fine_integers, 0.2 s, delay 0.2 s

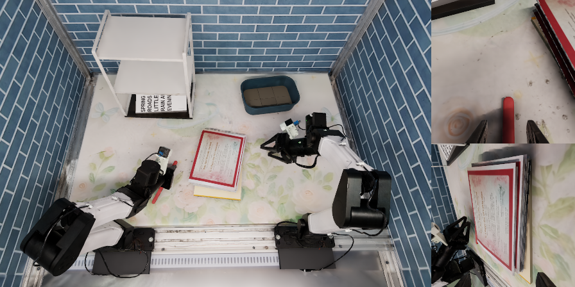R 282 -194 127, 19 78 -60, -14 -58 -80, 56. L 259 167 47, 72 -34 -60, -42 -91 1, 36. Camera -123 17 963, 46 -3 -89, -2 -100 2
28224,-19357,12686,-22002,2707,-1365,5576,25904,16692,4698,25896,-5588,12861,3579

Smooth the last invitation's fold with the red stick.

28035,-19057,13449,-21692,2434,-1191,5561,25708,16731,8750,26202,-5685,12459,4863
